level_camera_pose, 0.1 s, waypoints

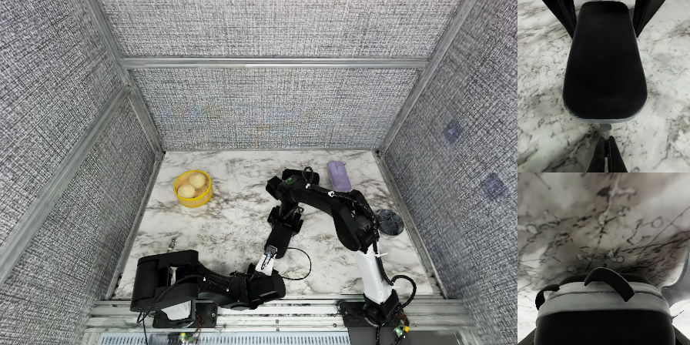R 98 865 415, -7 98 -20, 91 -1 -40, 81. L 36 862 278, 33 61 72, 91 0 -42, 3. Camera 887, 0 77 64, 100 0 0
R524716354493598480591499460081 L509716320533561572591500458003

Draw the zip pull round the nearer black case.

R524715356498598482598499483071 L511714319553559561575500434000
